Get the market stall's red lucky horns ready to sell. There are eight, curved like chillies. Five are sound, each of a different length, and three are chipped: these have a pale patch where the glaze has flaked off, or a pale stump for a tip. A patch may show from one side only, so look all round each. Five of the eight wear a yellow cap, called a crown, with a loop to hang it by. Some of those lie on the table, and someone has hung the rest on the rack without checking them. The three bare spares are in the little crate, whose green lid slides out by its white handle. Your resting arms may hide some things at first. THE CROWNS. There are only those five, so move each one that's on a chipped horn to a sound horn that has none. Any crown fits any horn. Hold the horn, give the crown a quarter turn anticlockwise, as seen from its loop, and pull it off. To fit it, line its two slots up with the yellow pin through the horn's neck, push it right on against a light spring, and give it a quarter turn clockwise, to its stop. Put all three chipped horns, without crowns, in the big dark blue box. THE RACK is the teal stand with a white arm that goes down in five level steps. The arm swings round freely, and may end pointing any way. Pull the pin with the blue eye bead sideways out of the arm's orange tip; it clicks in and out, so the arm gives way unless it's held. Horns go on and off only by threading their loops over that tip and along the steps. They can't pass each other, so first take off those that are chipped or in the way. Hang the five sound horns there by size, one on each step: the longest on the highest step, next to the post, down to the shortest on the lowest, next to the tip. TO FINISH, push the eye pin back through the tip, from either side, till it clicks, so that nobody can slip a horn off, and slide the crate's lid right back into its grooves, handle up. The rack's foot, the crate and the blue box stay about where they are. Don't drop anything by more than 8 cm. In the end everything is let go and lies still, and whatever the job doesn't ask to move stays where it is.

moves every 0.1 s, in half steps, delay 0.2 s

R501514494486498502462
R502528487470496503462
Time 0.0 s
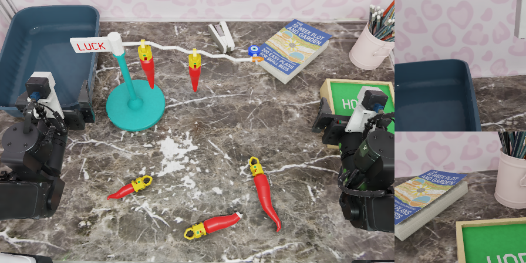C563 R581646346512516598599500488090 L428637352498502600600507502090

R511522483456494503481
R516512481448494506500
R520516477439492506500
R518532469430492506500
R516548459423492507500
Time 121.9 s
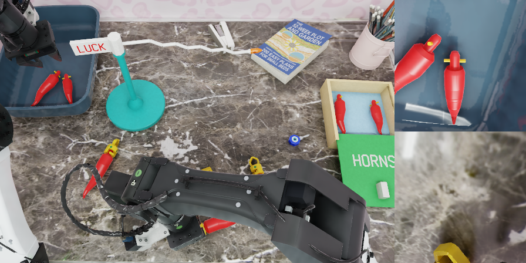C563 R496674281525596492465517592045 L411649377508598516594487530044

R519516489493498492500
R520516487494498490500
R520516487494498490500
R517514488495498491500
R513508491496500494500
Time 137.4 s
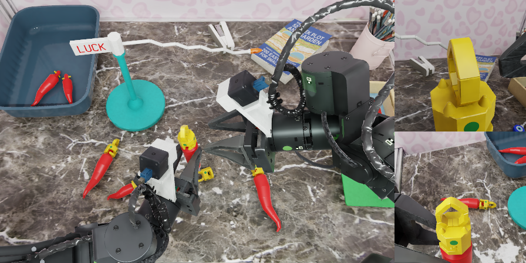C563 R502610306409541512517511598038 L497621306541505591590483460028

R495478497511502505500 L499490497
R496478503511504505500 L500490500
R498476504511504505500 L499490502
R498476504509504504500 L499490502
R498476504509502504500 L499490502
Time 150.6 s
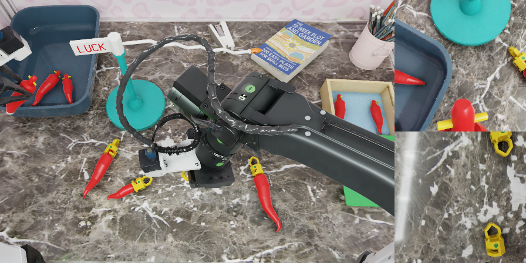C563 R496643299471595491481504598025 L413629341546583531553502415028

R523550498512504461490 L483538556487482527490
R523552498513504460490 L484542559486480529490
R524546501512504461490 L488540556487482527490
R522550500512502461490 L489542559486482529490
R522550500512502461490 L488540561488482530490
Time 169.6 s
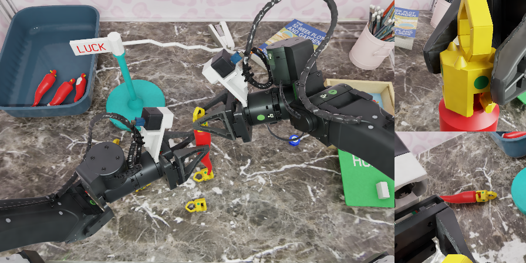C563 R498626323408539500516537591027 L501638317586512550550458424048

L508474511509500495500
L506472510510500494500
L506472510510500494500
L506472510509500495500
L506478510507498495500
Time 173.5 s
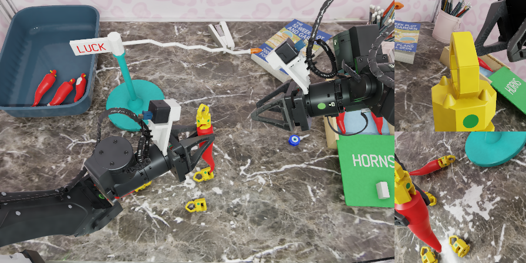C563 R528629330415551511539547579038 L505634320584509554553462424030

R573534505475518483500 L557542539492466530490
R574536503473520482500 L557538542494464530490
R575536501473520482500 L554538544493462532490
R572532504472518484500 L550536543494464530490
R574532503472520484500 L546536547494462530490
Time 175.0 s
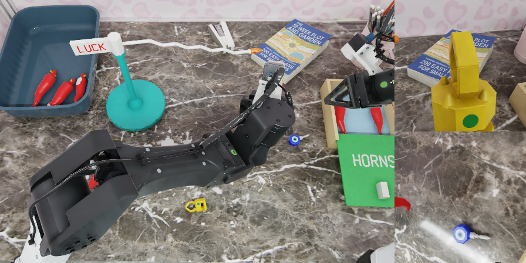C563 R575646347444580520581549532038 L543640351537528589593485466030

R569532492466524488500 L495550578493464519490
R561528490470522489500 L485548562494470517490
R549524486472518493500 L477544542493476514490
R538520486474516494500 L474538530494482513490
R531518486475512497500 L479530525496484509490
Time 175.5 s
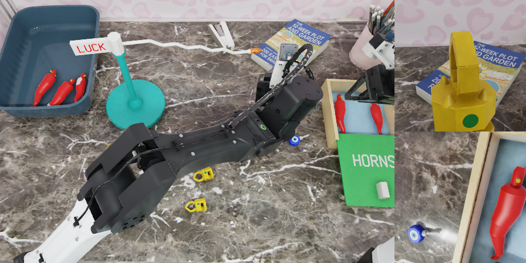C563 R590651352454587518589544513038 L548643366520528594598489483030

R524516483479510498500 L480526522496488507490
R515514478480508499500 L482528518496490507490
R511510478482506500500 L478530509495492506490
R509508482484506501500 L473530505495492506490
R509508487487504503500 L470530501495494506490
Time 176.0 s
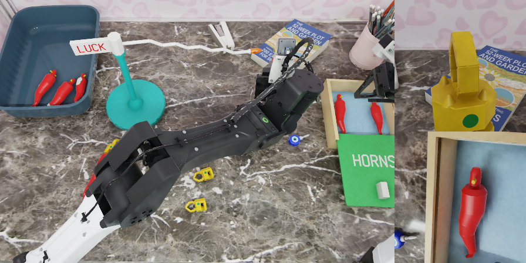C563 R597654354459590516591540504038 L547644370515528595599490488030

R510510485487504503500 L467530499495494506490
R507510486487504503500 L465520498496496504490
R502508483487504503500 L473500500
R496506480487502505500 L481484502
R495506478487502505500 L488468501500496496490
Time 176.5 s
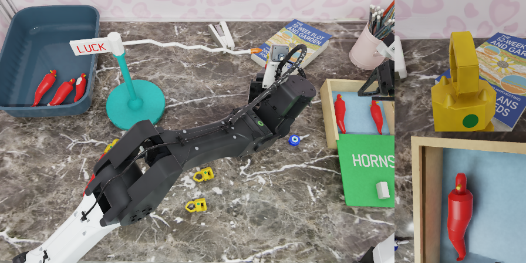C563 R599655356461591516592539502038 L544651370512531594599494489030

R495506478487502505500 L491466500
R494506477487502505500 L489468499
R494506477487500503500 L489468499
R496506480489500504500 L491470500
R498504486495500502500 L491480500
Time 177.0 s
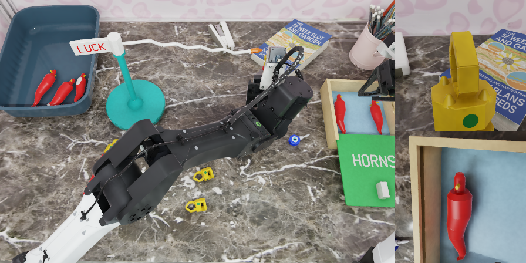C563 R599655355461591515592540501038 L543651371512531594599494490030

R499502493 L493496501
L496508500
L496512500
L497510501
L500508500
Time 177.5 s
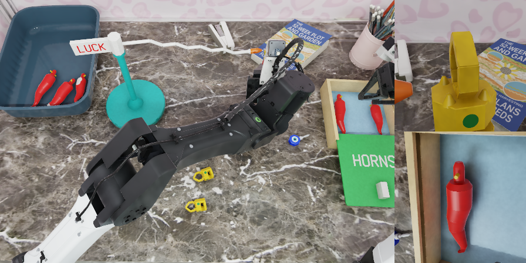C563 R599655353460591512591541499038 L542647370512531594599492490030

L500506500
L500506500
L500506500
L500506500
L500506500
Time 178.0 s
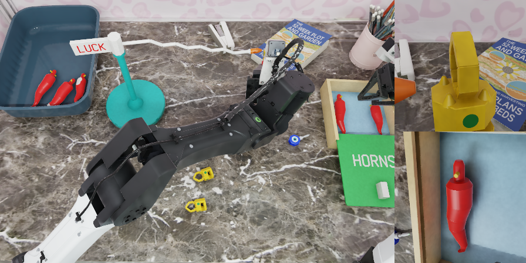C563 R599656353459591511591541499038 L542647370511531594599492491031

R502496501 L500506500
R501496503 L500506500
R499496502 L500506500
R499496502 L500506500
R502496501 L493504496503500499490
R502496501 L487502494
R501496503 L485500495
R499496502 L485484495
R500496500 L486466497505500494490
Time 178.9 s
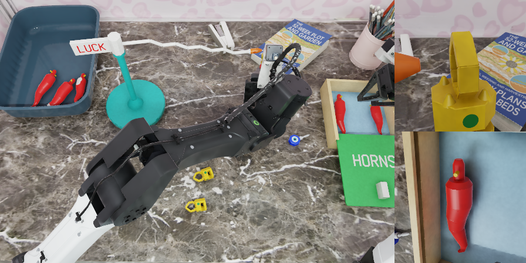C563 R599656353459591511591541499038 L541651370510532594599494491031

R500496500 L485462495505502494490
R500496500 L485462495505502494490
R500494500 L491464496504502496490
R500494500 L498466499504502496490
R500496500 L502464501505502494490
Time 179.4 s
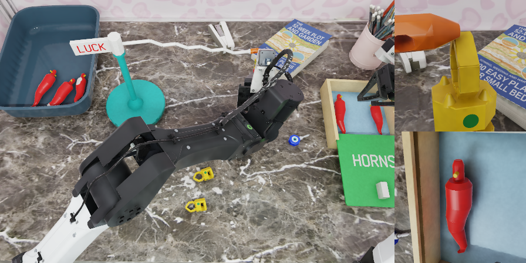C563 R599656353459591511591541499038 L537652369510533594600495492031

L502464501505502494490
L503464499505502494490
L503464499505502494490
L504464500505502494490
L504466502505502494490
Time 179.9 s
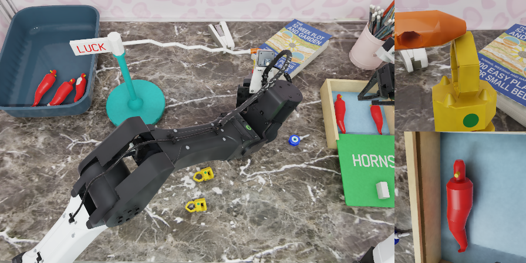C563 R599656353460591512591541499038 L537652368510533594600495492031

L504466502505500494490
L503466504504500493490
L504468504506498492490
L504468504505498494490
L503472504505498494490
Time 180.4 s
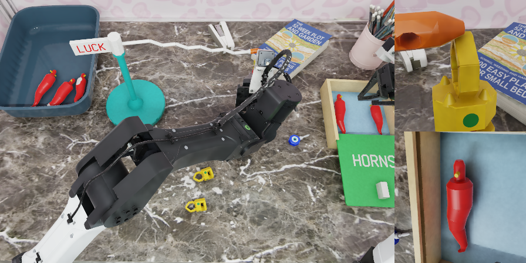C563 R599656353460591512591541499038 L537652368511533594599495490031

L503476504505498494490
L503480504504498496490
L503484504503498495490
hold
L498522499
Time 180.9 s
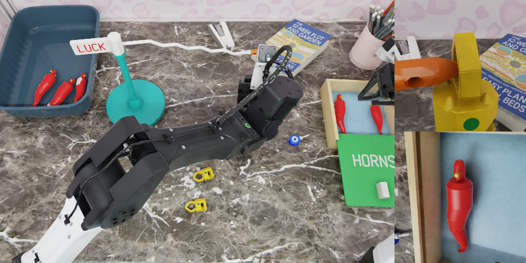C563 R599656353460591512591541499038 L537647368512530595599492490031

L500522500
L500522500
L500520500
L500520500
L500520500
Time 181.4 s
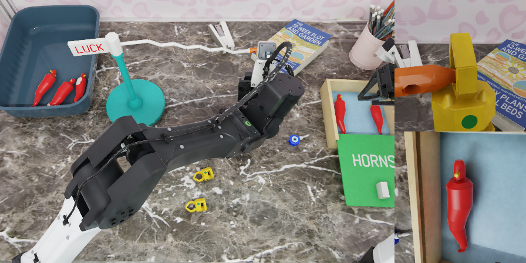C563 R599656353460591512591541499038 L537646368512530595599491491031

L500520500
L511522501497500505490
L519524503496500507490
L521522502496500507490
L521512502
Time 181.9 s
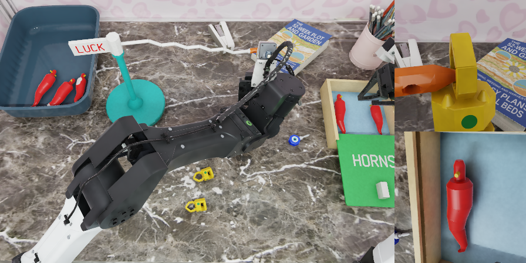C563 R599656353460591512591541499038 L538646369511531595599492491031

L519516498498502504490
L518520495
L521546490493504510490
L524562487489506513490
L522572486488508514490
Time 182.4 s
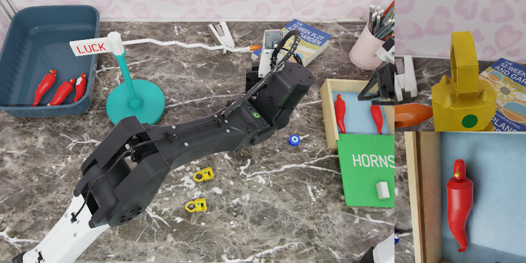C563 R599656353460591512591541499038 L541639372510525596599486494031

L515580483487508518490
L509580482486508520490
L508578484486508520490
L509578482486508520490
L509578482486508520490
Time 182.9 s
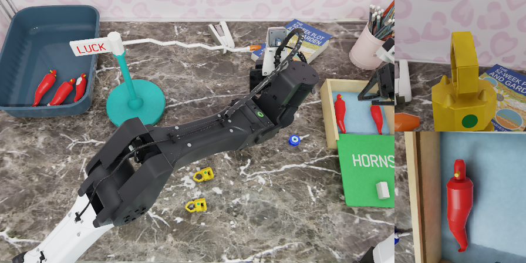C563 R599656353460591512591541499038 L542638372510524597599485494031

L508572484487508518490
L506556487489506513490
L502536492494504508490
L499514497
hold
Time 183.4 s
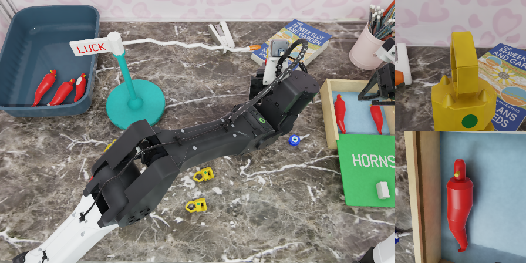C563 R599656353460591512591541499038 L543646370510530595599491492031

L499496502
L499494502
L499494502
L499494502
L499494502
L499494502
L499494502
L499494502
L499494502
L500492509
L499492515
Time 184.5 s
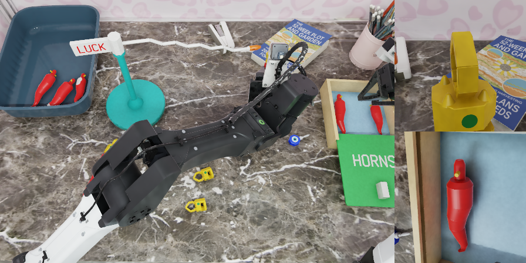C563 R599656353460591512591541499038 L543648370511531595599492491031

L494494513
L492494507
L486496506
L479496505
L478488505
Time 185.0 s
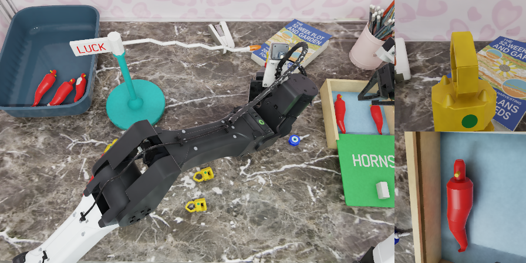C563 R599655353460591512591541499038 L543649370511531595599493491031

L484470505503498495490
L490462506503498495490
L490462506
L490462506
L490462506
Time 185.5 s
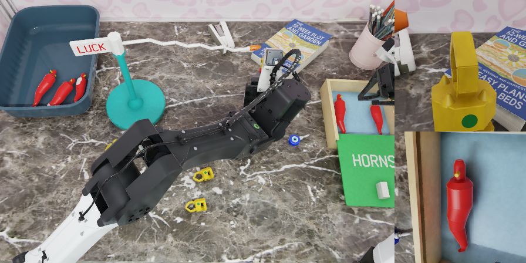C563 R599655353460591512591541499038 L541653370510532594599494491031

L490462506
L493464505
L496470503
L500482500
L501496498
L503504499
L503504499
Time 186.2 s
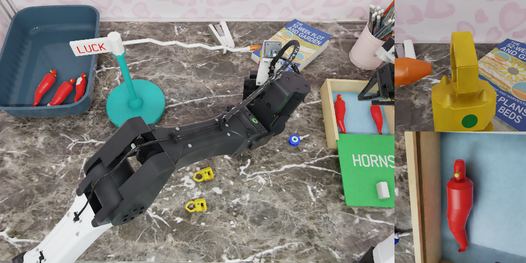C563 R599655353460591512591541499038 L540647371510530595599492492031

L503504499
L503502499
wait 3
L496500503
L492498503501502498490
L492498503
L486500502
L482494505
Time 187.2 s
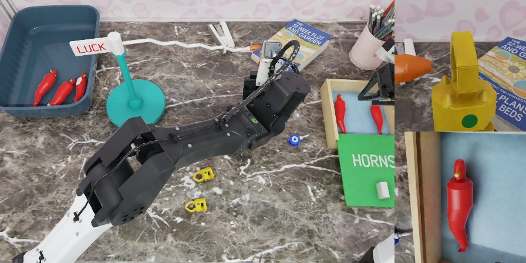C563 R599655353460591512591541499038 L540648371510531595599493492031

L481488506
L488482505
L494480504
L496482503
L495486502
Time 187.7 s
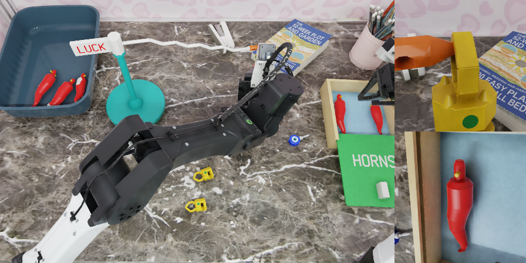C563 R599655353460591512591541499038 L538650371510532594599493491031

L495486502
L496488503
L496490503
L499496502
hold
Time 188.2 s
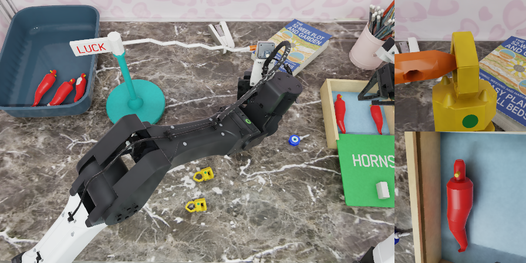C563 R599655353460591512591541499038 L537648371511531595599492491031

hold
hold
L500504500
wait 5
L496502498500496500490
L493500496
L485498495
L477498493
L470490494
L466484497503496495490
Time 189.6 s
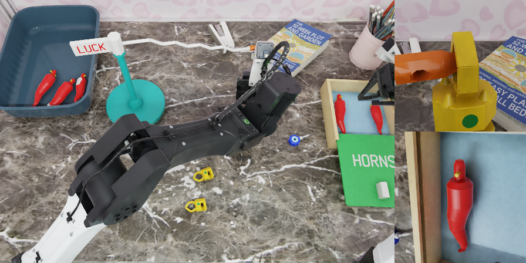C563 R599655353460591512591541499038 L536649371511531594599493491031

L460490496503496499490
L461496494501498503490
L452496490497500521490
L441496489494500535490
L436490489492500547490
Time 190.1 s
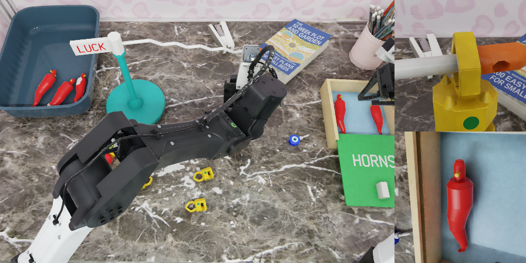C563 R599655353460591512591541499038 L528649369508532594600495493031

L434488490493500555490
L443484490493498541490
L449484490497498525490
L453476492499496511490
L454470493502496505490
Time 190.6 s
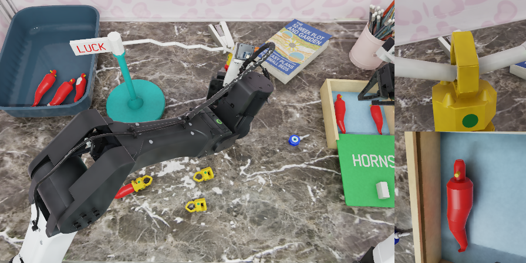C563 R599655353460591512591541499038 L518647367503537593598517491031

L458476495
L461486494
L459498493
L459498493
L462488495
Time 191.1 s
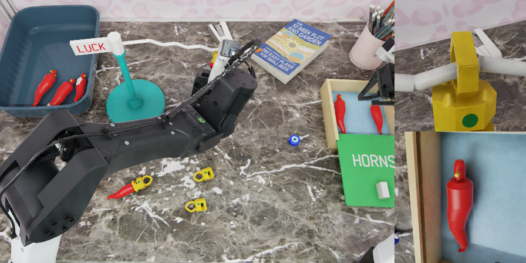C563 R599655353460591512591541499038 L509644365500537593597521492031

L466478497500500500490
L470470497
L469468496501502498490
L463484493
L463492493
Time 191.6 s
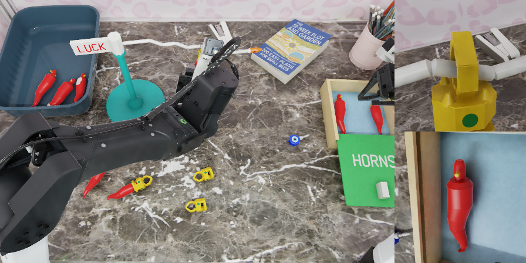C563 R599655353460591512591541499038 L501641364499536593598521493031

L463500493
L463500493
L465494494
L467486495500500500490
L470474497
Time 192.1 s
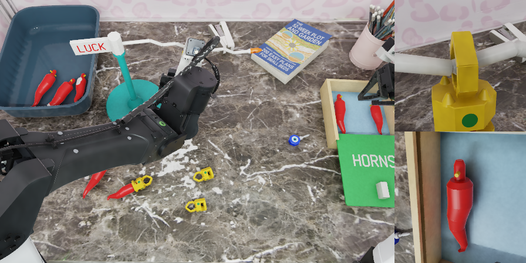C563 R599655353460591512591541499038 L492640362499538593597521492031

L470472497
L468484493500502500490
L468492493
L468488497507504499490
L470480503513504497490
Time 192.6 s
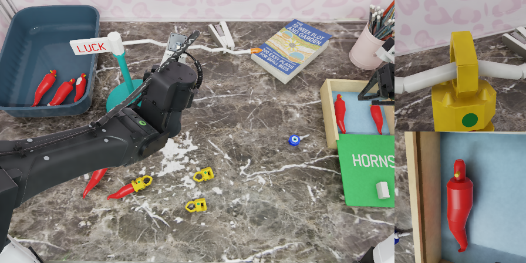C563 R599655353460591512591541499038 L485636362499537593598521493031

L470472507524508501490
L472462511532512503490
L473456514538512501490
L477452515539512497490
L489454513534510494490
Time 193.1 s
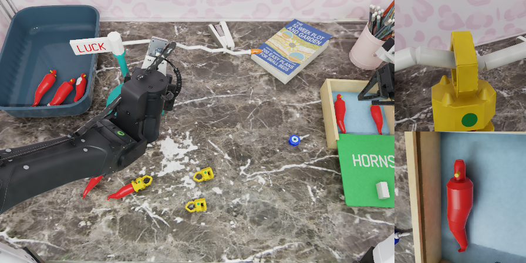C563 R599655353460591512591541499038 L476635361501530596597524492031

L498462513532508480490
L505470512531506464490
L509484513528506462490
L510486516525502463490
L509492513520502468490
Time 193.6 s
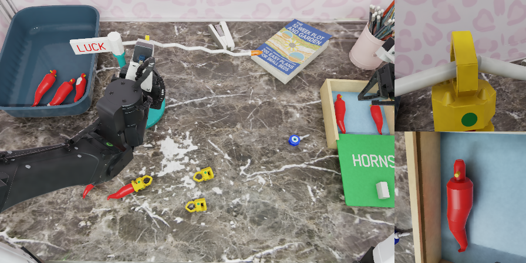C563 R599655353460591512591541499038 L471632362506515599598520491031

L507498512516502472490
L505504512512502475490
L504510511512500477490
L505510509509500482490
L504510506506500487490
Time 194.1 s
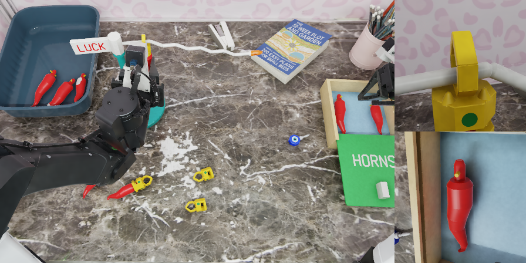C563 R599655353460591512591541499038 L472632364507505600599507492031

L502510505503500490490
L502510505502500492490
L502510505501500494490
L502510505
L503510504
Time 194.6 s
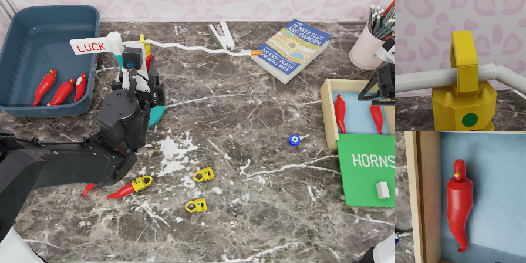C563 R599655353460591512591541499038 L472632365507502600600502493031

L503510504
L504508502
L504506502
L502504501
L502504501
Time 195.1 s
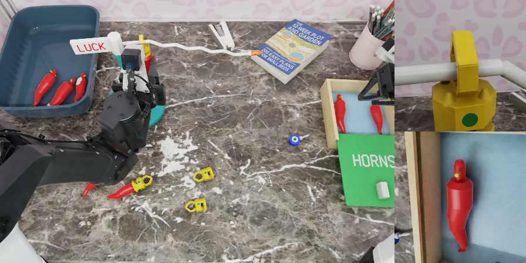C563 R599655353460591512591541499038 L472633365507500600600499493031

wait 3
L502504501
L504508502
L504506502499500502518
L502504501500500500518
L503496499502500501516
L503496499
L503496499
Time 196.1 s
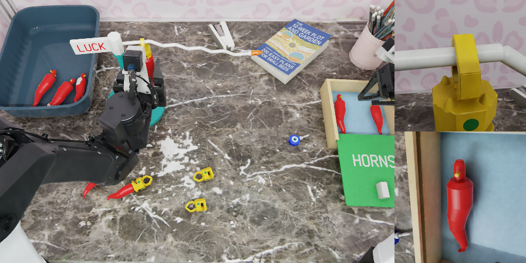C563 R599655353460591512591541499038 L472634365507502600600500493047

hold
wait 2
L495498484501498498500
L490496466
L488510438495498502500
L490520417491500505500
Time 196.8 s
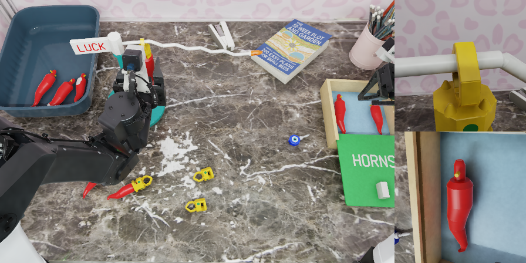C563 R599655353460591512591541499038 L472634365507501600600500493047

L491514420492500503500
L482516420482504500500
L471518419471506499500
L472518430470506498500
L471530428461510503500
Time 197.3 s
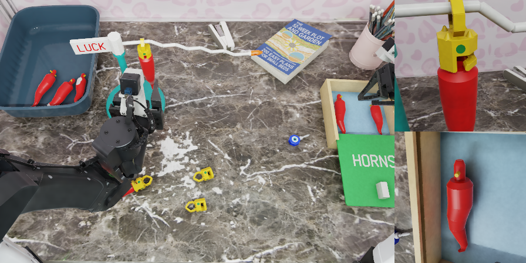C563 R599655353460591512591541499038 L471637351509507599600501491047

L470558421447512507500
L474568431452512512500
L470570425447514512500
L467584417441516515500
L471576428448512515500
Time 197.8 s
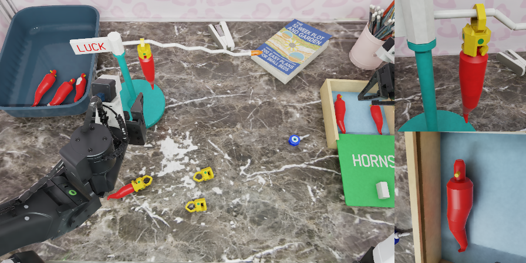C563 R599655353460591512591541499038 L465632339514520597599496486047

L465568422447512512500
L460570418442512514500
L466554430453510510500
L467540423454512508500
L465546413448514510500
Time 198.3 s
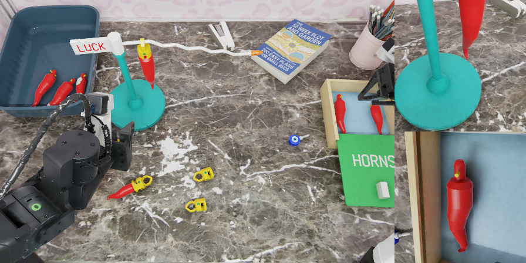C563 R599655353460591512591541499038 L460639327521545587598496479047

L469542427455512509500
L468536424452514507500
L466538421447516507500
L463532426443518507500
L467524432444522506500
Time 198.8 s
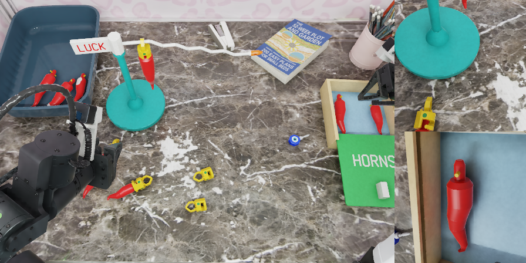C563 R599655353460591512591541499038 L455641317524564573596494474047

L473522451444524506500
L477522464444526506500
L480522477442526505500
L478516485443526503500
L479510488443524503500
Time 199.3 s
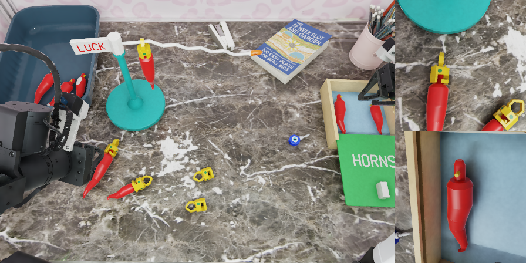C563 R599655353460591512591541499038 L447642314525583549595489471047

L480504486444524501500
L481502484442522500500
L478502480442520500500
L482500478446518500500
L486498473453516499500
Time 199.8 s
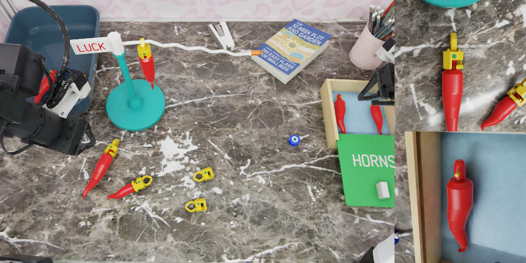C563 R599655353460591512591541499038 L441643321525595518593482467047

L491496469459512498500
L494496463466508497500
L496496467472506497500
L500496469477504497500
L501496476481502497500
